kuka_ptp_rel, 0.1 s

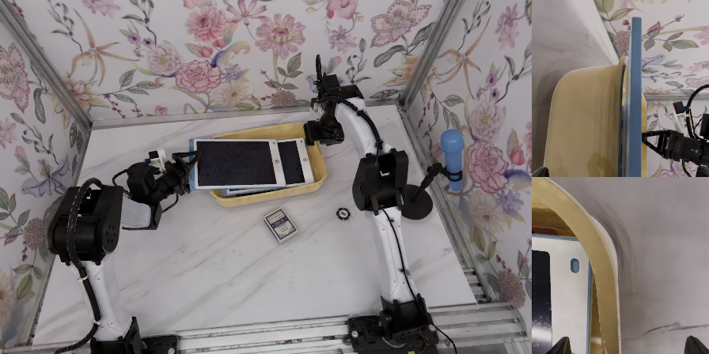R joints 8 150 146 -73 -7 2, 541 -213 64, 21 14 -97, 10 -99 -12, 63. L joints -4 123 51 58 39 -76, 486 162 83, 71 -68 -18, 5 -20 98, 83. Camera -84 -14 847, 55 -3 -84, -8 -100 -2

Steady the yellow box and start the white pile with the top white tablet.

R: GRIP(63.8)
L: GRIP(84.1)
